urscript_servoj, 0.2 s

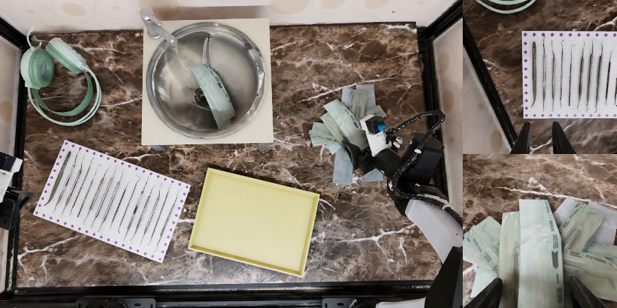R joints -13 110 50 11 -31 -30, 436 -315 30, 66 38 -65, 49 -87 -1, 67. L joints 39 96 79 -64 16 58, 293 482 151, 30 -12 -95, -34 -94 1, 20. Camera 282 2 885, 13 1 -99, -1 -100 -2
servoj([-0.2182, 1.9208, 0.8741, 0.1910, -0.5387, -0.5283]) # right
rq_move(72) # right
servoj([0.6856, 1.6749, 1.3807, -1.1092, 0.2865, 1.0086]) # left
rq_move(200) # left

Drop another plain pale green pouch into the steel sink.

servoj([-0.2045, 1.9424, 0.8740, 0.2183, -0.5092, -0.5055]) # right
rq_move(75) # right
rq_move(199) # left
